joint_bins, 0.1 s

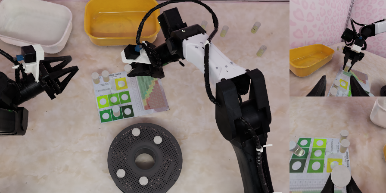R joints 21 143 117 -47 -52 -75, 442 15 62, -13 80 -58, 97 22 7, 19. L joints 3 117 39 82 61 -17, 414 176 150, 53 -85 3, -83 -51 23, 42. Camera 20 -6 877, 38 -2 -92, -1 -100 2

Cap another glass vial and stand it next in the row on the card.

128 127 124 138 124 135 0 128 128 128 128 128 128 114
